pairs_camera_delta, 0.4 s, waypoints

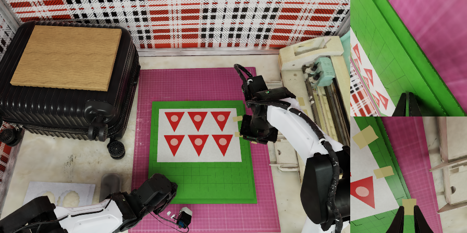R 249 70 882, 11 44 89, 96 20 -22, 16. L -5 219 879, 50 -7 86, -52 77 37, 3. Camera 902, -4 -46 -89

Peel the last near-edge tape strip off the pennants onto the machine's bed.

R: position x=+130 y=-39 z=+10 rotation rx=-2.0 ry=-8.6 rz=-9.7 grip=-16 | L: position x=-3 y=+4 z=+2 rotation rx=-1.0 ry=-0.9 rz=+0.5
